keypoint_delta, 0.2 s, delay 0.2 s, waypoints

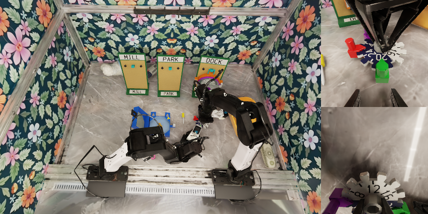R 232 938 467, 2 100 -1, 0 -1 -100, 21. L 188 960 405, 45 34 83, 87 5 -49, 36. Camera 990, 0 86 51, 100 0 0

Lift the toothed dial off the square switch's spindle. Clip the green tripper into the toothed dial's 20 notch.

R499500501499499491499500512 L498490490505493500497498503
